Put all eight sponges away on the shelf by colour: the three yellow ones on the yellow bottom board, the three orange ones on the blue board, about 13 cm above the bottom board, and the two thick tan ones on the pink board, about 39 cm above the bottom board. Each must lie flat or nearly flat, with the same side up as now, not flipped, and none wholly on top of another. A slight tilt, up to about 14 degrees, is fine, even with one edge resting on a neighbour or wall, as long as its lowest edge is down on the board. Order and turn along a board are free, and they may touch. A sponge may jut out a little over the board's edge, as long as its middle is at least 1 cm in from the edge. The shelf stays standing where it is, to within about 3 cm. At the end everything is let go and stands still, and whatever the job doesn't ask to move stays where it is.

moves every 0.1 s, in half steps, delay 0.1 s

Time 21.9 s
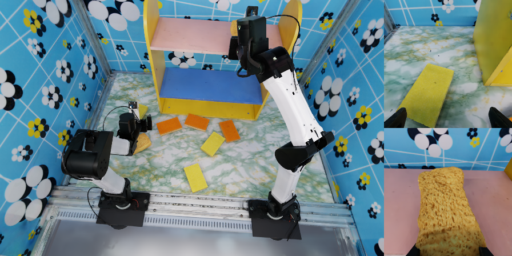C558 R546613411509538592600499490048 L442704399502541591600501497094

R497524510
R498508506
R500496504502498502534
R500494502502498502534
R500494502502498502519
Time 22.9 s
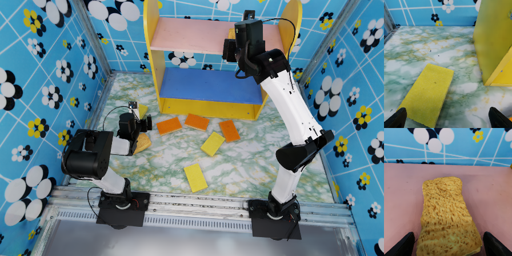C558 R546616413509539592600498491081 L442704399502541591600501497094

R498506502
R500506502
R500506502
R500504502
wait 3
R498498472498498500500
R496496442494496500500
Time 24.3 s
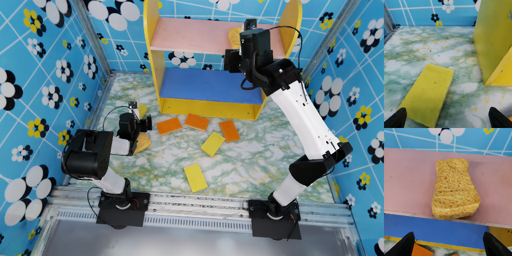C558 R543619399496544590600500505081 L442704399502541591600501497094

R420634452476438498500
R423640462478438496500
R429640467482440495500
R434638477486442495512
R439634485489444493512
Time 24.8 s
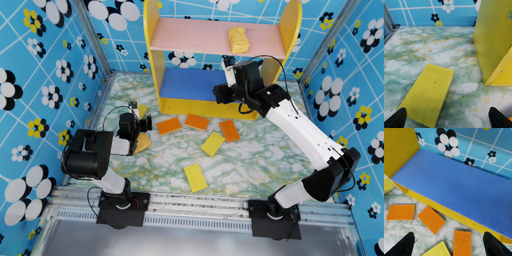C558 R533647390472561575594499535081 L442704399502541591600501497094

R446632496494444494507
R446638506495444492500
R451656516495446492500
R455666517493446490500
R467650516491456493500
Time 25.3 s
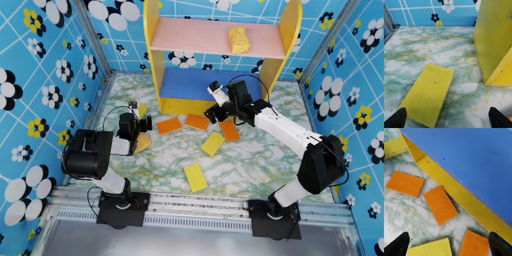C558 R526680389455571555576498565093 L442704399502541591600501497094

R477632518491464493500
R487598513492476495500
R492582505490484495500
R496552498492490497500
R496532494494494500500
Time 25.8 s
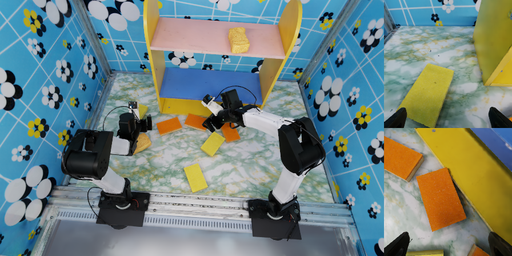C558 R524702392452577543565498576093 L442704399502541591600501497094

R495520492494496500500
R495520492494496500500
R497522490494496500500
R497522490492496501500
R497522490492498501500
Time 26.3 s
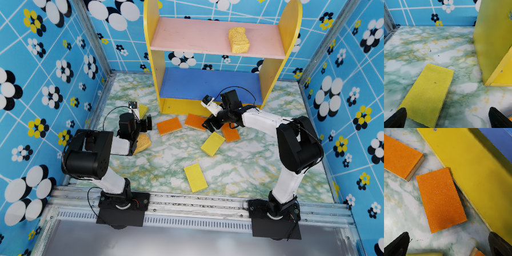C558 R523703393451576542563498577093 L442704399502541591600501497094

R499520492494498498500
R502512494
R502506496
R500502496
hold
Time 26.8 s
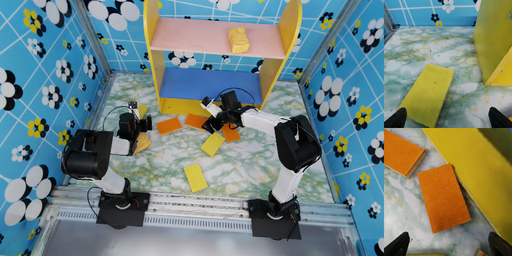C558 R523705392451577540563500578093 L442704399502541591600501497094

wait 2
R493520511502502500500
R486540523504504502500
R480558526
R478564526504502502500
R482546523504502502500
R479532520506502502500
